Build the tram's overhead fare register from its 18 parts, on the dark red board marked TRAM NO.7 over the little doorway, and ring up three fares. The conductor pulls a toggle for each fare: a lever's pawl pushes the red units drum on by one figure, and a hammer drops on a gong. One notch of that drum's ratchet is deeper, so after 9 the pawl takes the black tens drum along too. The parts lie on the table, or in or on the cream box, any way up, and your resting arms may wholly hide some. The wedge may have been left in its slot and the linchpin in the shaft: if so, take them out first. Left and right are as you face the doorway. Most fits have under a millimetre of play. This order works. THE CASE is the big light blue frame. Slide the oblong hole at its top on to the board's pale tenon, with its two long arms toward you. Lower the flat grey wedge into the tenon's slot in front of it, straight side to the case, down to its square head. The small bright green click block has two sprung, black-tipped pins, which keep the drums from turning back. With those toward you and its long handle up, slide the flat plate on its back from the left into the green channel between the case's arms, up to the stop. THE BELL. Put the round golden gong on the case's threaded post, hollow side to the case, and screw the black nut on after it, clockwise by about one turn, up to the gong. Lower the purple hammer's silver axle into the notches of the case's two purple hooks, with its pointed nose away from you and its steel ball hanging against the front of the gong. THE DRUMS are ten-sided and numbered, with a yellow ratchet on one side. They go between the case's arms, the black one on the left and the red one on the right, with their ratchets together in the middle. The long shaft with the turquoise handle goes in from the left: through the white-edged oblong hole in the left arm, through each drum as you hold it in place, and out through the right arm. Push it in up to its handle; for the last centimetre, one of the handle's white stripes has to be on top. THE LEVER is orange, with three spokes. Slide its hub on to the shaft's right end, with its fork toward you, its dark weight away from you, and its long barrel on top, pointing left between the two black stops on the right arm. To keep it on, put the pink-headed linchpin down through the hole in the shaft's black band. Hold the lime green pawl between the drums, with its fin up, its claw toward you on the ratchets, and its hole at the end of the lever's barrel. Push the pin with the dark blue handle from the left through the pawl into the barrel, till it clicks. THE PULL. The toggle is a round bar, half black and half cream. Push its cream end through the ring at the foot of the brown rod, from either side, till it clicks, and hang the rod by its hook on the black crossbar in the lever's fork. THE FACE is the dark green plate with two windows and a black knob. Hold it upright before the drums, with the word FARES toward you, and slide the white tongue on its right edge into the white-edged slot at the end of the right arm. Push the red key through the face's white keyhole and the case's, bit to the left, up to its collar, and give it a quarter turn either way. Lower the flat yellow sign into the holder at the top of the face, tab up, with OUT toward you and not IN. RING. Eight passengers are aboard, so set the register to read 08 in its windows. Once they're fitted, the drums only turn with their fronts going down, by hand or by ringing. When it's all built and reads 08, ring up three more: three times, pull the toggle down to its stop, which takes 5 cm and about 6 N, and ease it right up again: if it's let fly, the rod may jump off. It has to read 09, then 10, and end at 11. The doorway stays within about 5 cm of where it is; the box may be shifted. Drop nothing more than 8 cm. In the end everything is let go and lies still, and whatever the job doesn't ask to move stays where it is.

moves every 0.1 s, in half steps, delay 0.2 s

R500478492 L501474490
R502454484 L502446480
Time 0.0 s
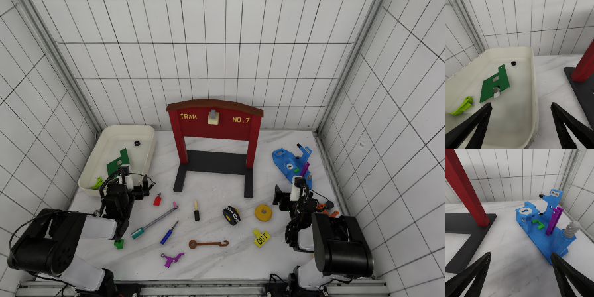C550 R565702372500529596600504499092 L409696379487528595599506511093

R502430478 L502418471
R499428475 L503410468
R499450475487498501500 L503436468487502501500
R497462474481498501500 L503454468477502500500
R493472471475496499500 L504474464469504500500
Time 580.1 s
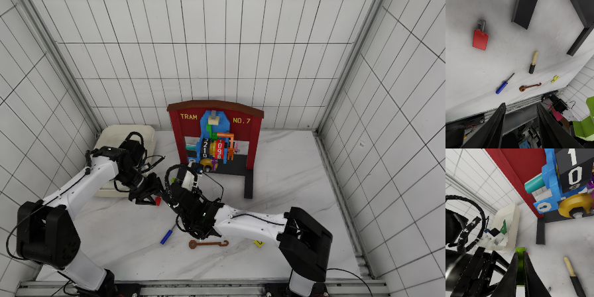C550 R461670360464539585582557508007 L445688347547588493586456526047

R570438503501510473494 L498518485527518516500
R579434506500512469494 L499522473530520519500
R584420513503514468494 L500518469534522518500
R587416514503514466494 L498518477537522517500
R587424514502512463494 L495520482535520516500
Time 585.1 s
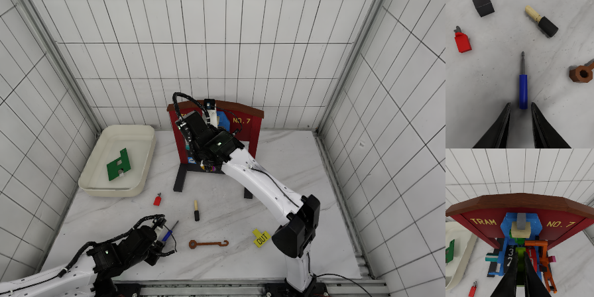C550 R491638388507549587600500493007 L443716323528580553587502451031

L514512510498502493500
L512506508500502494500
L512500503500502494500
L508498500500502494500
L505500497
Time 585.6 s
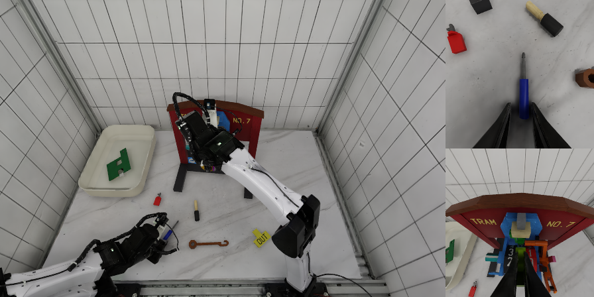C550 R491638388507549587600500493007 L444719325528580553587502452031

L505500497
L503502497
L503500497
hold
hold
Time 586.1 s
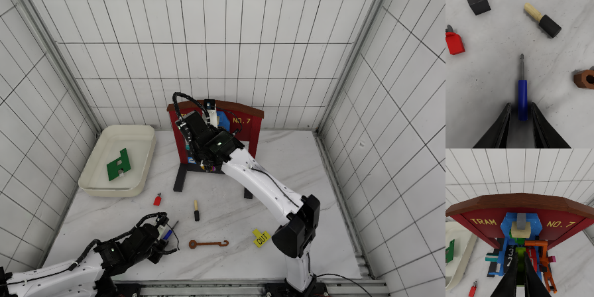C550 R491638388507549587600499493007 L445719325529580553587501451031

hold
hold
L498502499499500502469
L498502499499500502469
L498502499499500502488
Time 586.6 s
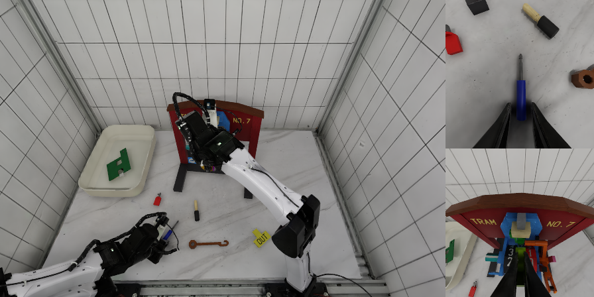C550 R491638388507549587600499493007 L445719325530580552587500451022

L498502499499500502488
L498502499499500502488
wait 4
L499494504500502500490
L498490508500506500490
L497486510500508500490
L499482510500510500490
L503480519500522500490
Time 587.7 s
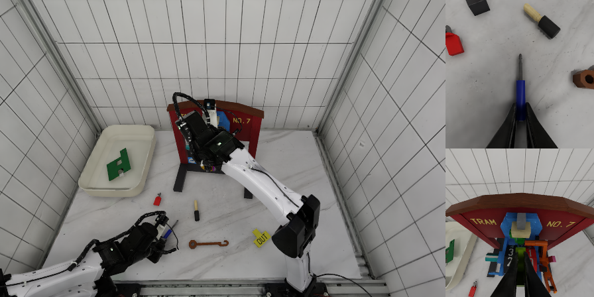C550 R491638388507549587600499493007 L445719326530580552587500450013

L504476530501532498490
L507474541502542499490
L517472544505550495490
L522476539505552495490
L527476539508552492490
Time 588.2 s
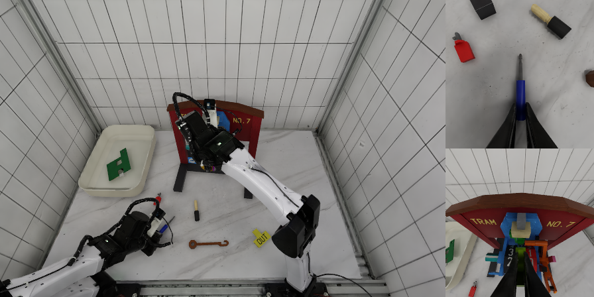C550 R491638388507549587600499492007 L440718331531582547582501443013

L524480534508548492490
L522482533510546493490
L520484533510542493490
L519484530508538492490
L517484528508532494490
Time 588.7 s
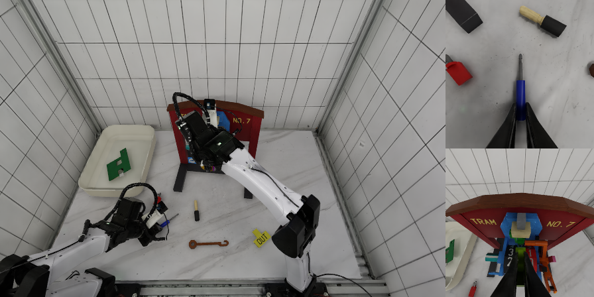C550 R491638388507549587600499492007 L440718337541583537567500426013

L515488521508526494490
L515492514506520493490
L513496512504516493490
L513498514504514493490
L511498511502510494490
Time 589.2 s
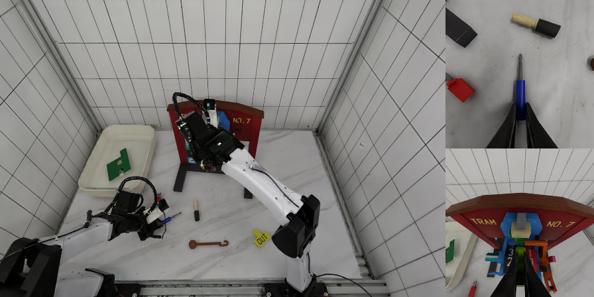C550 R491638388507549587600499492007 L440718340546582533556501417013

L509500507501508496490
L507500504
L506502502
L506502502
L504502499
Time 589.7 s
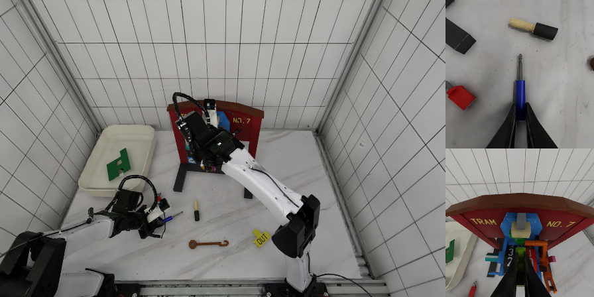C550 R491638388507549587600499492007 L441718342550581532551502414013

L504502499
L504502499
hold
hold
hold
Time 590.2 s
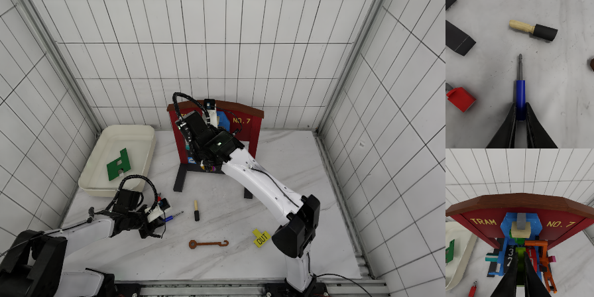C550 R491638388507549587600499492007 L442719342550580531551502414013

hold
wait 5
L499500498498500499519
L501500498500500500519
L500500500500500500516
hold
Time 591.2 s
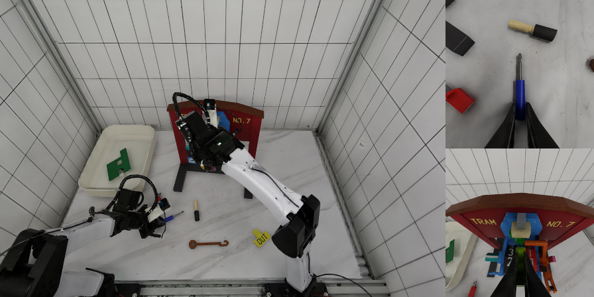C550 R491638388507549587600499492007 L442719342551581531551501414022

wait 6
L498496499507500491500
L498494499512500480500
L496492499518500474500
L498488499521502470500
L500490500521504469500
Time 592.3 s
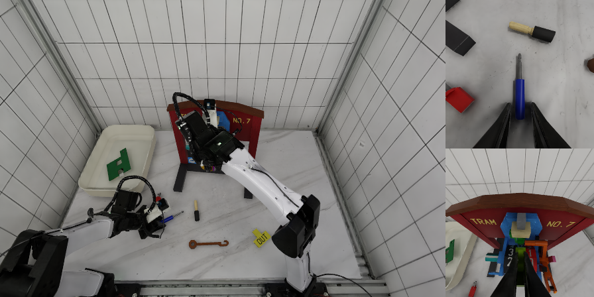C550 R491638388507549587600499492007 L441719342555577532551500414030

L502490501522504467500
L504490501524504467500
L504490501524504467500
L503494503519504476500
L504496501512504487500
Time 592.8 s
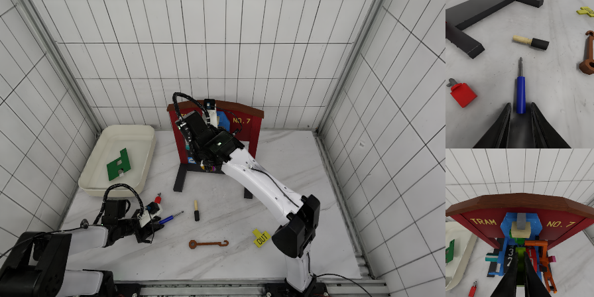C550 R491638388507549587600500492007 L440718341567563540552499414030

L504496501508504494500
L502498499505502497500
hold
hold
hold
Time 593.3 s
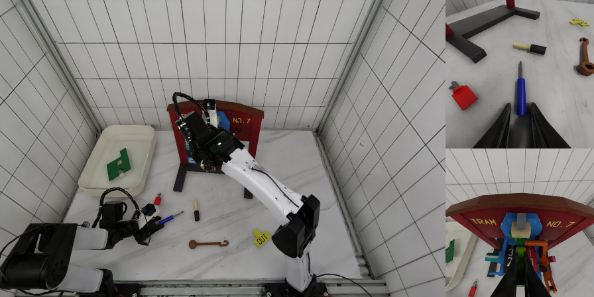C550 R491638388507549587600500492007 L440718342573554542551500414030

hold
hold
hold
hold
hold
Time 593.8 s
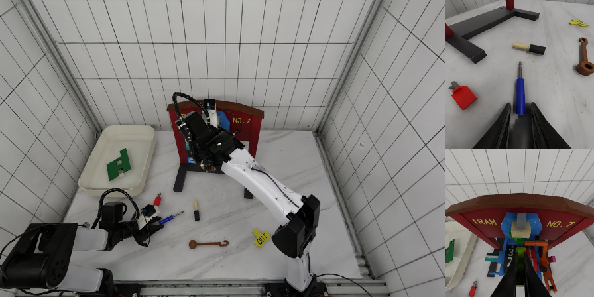C550 R491638388507549587600500492007 L440718342573553543550500414030

L499498502500500500469
L499498502502500501469
L499498502500500500488
L499498502500500500488
L499498502500500500488
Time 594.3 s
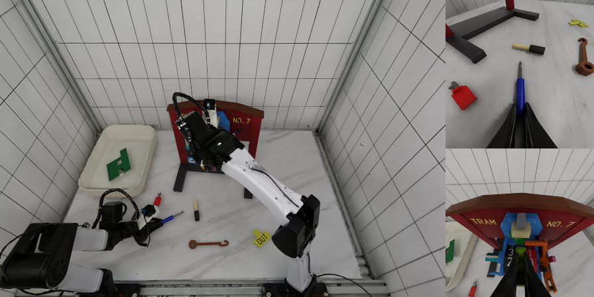C550 R491638388507549587600500492007 L440718341573553543550500414013

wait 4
L502484501
L502468501
L503450503502502501490
L504436507506502502490
L512426510508506502490
L517422507511510505490
L518428509511512505490
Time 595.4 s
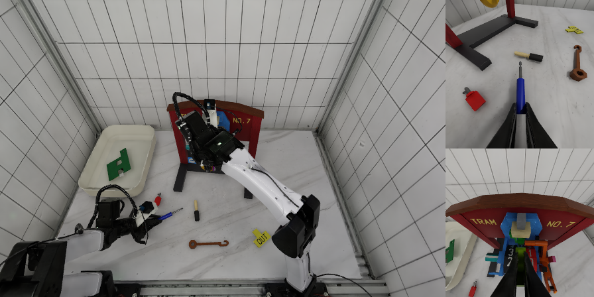C550 R491638388507549587600500492007 L440710342573552544550502414013

L520426510514512508490
L521426508516514509490
L522416510520516510490
L514434510518510509490
L514434510518510509490
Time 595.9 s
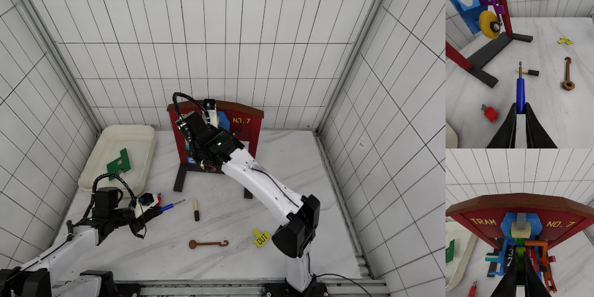C550 R491638388507549587600500492007 L444695344576550543543512410013

L516430509520512510490
L519412514526514509490
L515426514525510509490
L513428514525510509490
L515428514525510509490
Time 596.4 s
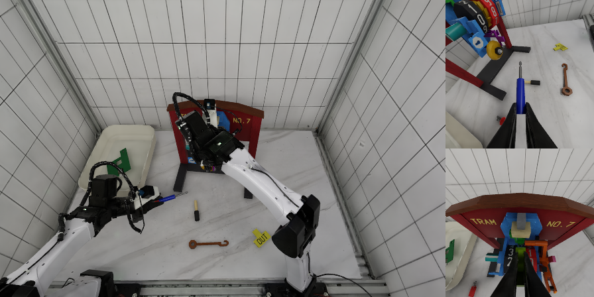C550 R491638388507549587600500492007 L447681347578547542534524409013

L517410521530512511490
L513428520525510507490
L513434527525510509490
L514438531525512509490
L518420538528514510490
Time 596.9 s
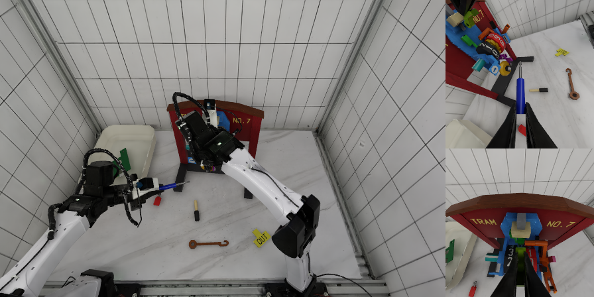C550 R491638388507549587600500492007 L450667349579544542526539412013

L515434529525512507490
R494508498 L513440535527512508490
R490516497 L515446544527514508490
R487522496 L516434561531516507490
R488516497 L514444546526514505490
